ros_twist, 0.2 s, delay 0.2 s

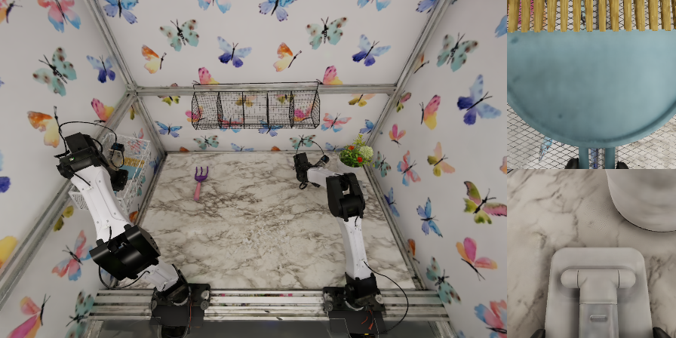R 546 -280 21, 50 -62 -60, -79 -62 -2, 63. L 276 517 305, 41 29 -87, 3 -95 -31, 23. Camera -148 28 881, 65 3 -76, 3 -100 -2

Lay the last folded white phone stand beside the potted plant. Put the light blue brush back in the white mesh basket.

right_twist: {linear: {x: 0.003, y: 0.001, z: 0.000}, angular: {x: 0.01, y: 0.00, z: -0.01}}
right_gripper: {position: 0.021}
left_twist: {linear: {x: 0.001, y: 0.000, z: -0.002}, angular: {x: 0.00, y: 0.00, z: 0.00}}
left_gripper: {position: 0.000}
